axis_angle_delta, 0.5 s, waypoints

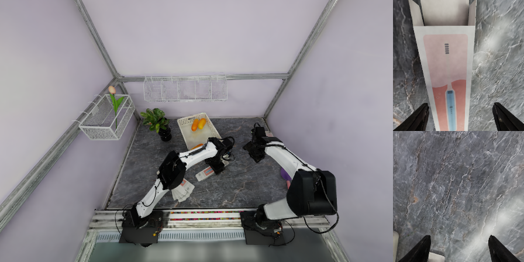R 338 -319 98, 30 -12 -95, -79 -59 -18, 73. L 259 -85 48, -9 -6 -99, -85 -51 11, 74. Camera -47 22 791, 64 1 -77, 1 -100 0

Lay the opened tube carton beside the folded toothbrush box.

right position: -1.2 0.2 0.2; rotation: 0.40 0.66 -0.63 9.5; gripper: 7.2
left position: -1.0 1.0 5.0; rotation: -0.87 -0.49 -0.03 8.8; gripper: 7.6
